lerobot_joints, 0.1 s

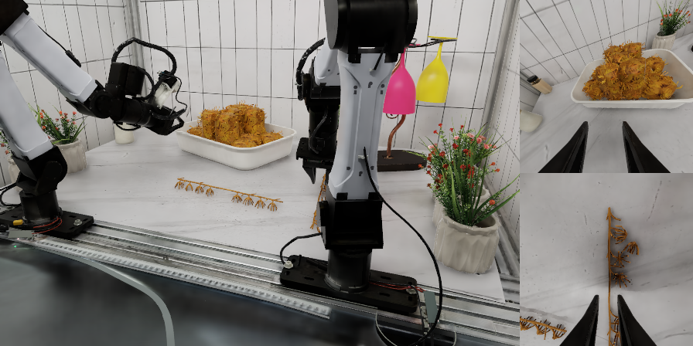R joints 21 88 49 -31 4 17, 303 -199 47, 34 6 -94, 9 -100 -3, 23. L joints -17 74 24 30 -8 12, 365 212 134, 92 -15 -36, -25 -94 -24, 42. Camera -503 -342 385, 87 31 -37, 34 -94 -1
{"right_j1.pos": 21.0, "right_j2.pos": 87.8, "right_j3.pos": 48.8, "right_j4.pos": -31.3, "right_j5.pos": 3.5, "right_j6.pos": 16.7, "right_grip.pos": 25, "left_j1.pos": -16.6, "left_j2.pos": 73.9, "left_j3.pos": 23.6, "left_j4.pos": 29.5, "left_j5.pos": -8.5, "left_j6.pos": 11.9, "left_grip.pos": 46}

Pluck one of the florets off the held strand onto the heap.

{"right_j1.pos": 21.3, "right_j2.pos": 91.4, "right_j3.pos": 47.6, "right_j4.pos": -29.3, "right_j5.pos": 3.9, "right_j6.pos": 16.8, "right_grip.pos": 26, "left_j1.pos": -16.6, "left_j2.pos": 73.9, "left_j3.pos": 23.6, "left_j4.pos": 29.5, "left_j5.pos": -8.5, "left_j6.pos": 11.9, "left_grip.pos": 44}
